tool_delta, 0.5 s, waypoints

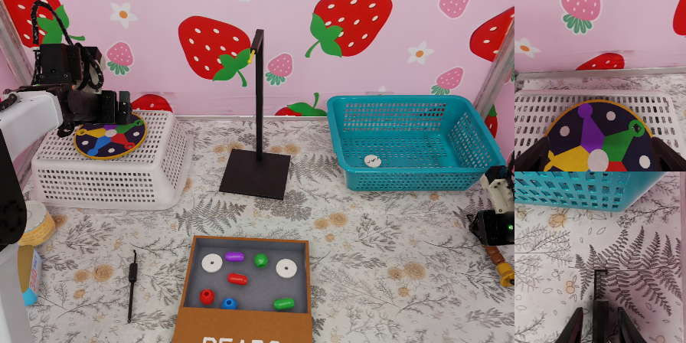R 464 690 493, -6 82 57, 100 0 10, 35. L -327 543 704, 4 64 77, 100 0 -5, 94. Camera 714, 0 73 69, 100 0 0

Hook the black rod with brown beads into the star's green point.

R496499508499500501499 L500500500500501500501
